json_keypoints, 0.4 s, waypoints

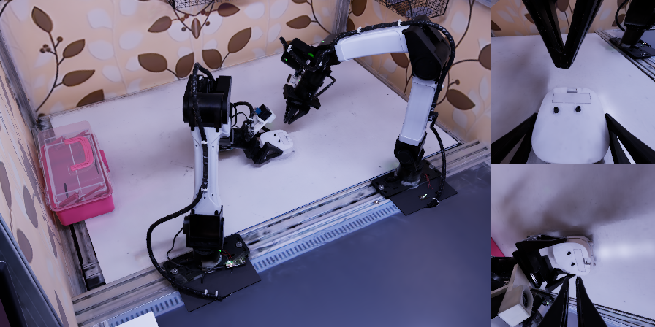R 276 -76 105, 12 38 -92, -33 -86 -40, 7. L 276 -25 36, -12 -91 -39, -99 13 0, 88. Camera -621 516 950, 64 -33 -69, -45 -89 0
{"right": {"points": [261.1, -122.0, 215.0, 279.9, -64.8, 110.3, 271.2, -87.9, 99.6]}, "left": {"points": [290.7, 84.5, 82.1, 222.5, -18.0, 35.3, 329.9, -32.4, 35.7]}}

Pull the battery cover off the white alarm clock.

{"right": {"points": [234.8, -117.4, 203.0, 278.4, -66.9, 102.3, 272.5, -91.7, 91.2]}, "left": {"points": [293.0, 83.4, 74.0, 241.1, -21.5, 31.0, 308.3, -32.7, 31.0]}}
